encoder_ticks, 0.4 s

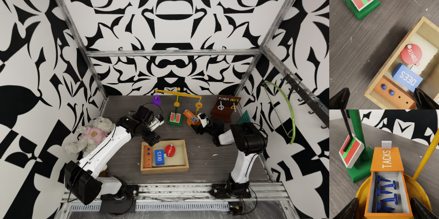R joints 7 113 37 52 -30 -15, 426 -170 61, 73 59 -36, 64 -77 4, 71. L joints -30 77 71 -58 7 18, 253 125 203, 27 -34 -90, -77 -63 1, 88. Camera -123 63 903, 62 -1 -78, -1 -100 0
2130,3329,2466,2639,1707,1878,71,1706,2922,2860,1383,2132,2257,88

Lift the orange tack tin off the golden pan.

2130,3331,2468,2643,1722,1881,72,1706,2922,2860,1383,2132,2257,89
